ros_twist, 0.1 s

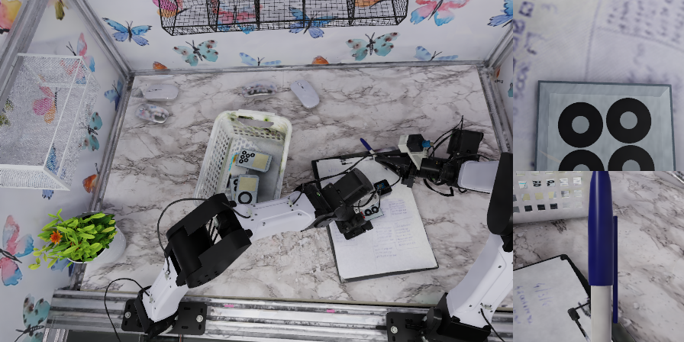R 397 -219 63, 33 92 -21, 94 -34 0, 7. L 268 -160 23, 21 -53 -82, -93 -37 0, 85. Camera 0 -5 854, 41 12 -90, 5 -99 -11

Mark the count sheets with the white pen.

right_twist: {linear: {x: -0.002, y: 0.003, z: 0.002}, angular: {x: 0.00, y: 0.00, z: 0.00}}
right_gripper: {position: 0.000}
left_twist: {linear: {x: 0.000, y: 0.000, z: 0.000}, angular: {x: 0.00, y: 0.00, z: 0.00}}
left_gripper: {position: 0.086}
